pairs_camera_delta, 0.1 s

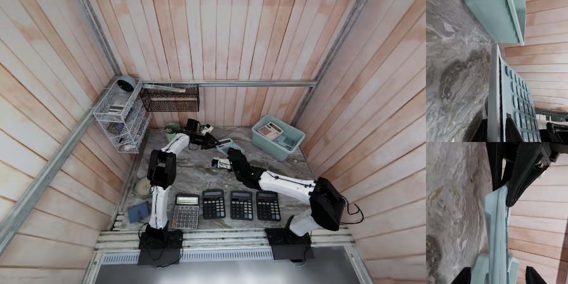R 93 62 842, -18 -43 88, 1 -90 -44, 49. L 28 13 916, 94 22 25, 33 -46 -82, 16. Camera 893, 0 -63 -78

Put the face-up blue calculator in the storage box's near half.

R: position x=+0 y=+0 z=+0 grip=-4 | L: position x=+0 y=+0 z=+0 rotation rx=+0.0 ry=+0.0 rz=+0.0 grip=-15
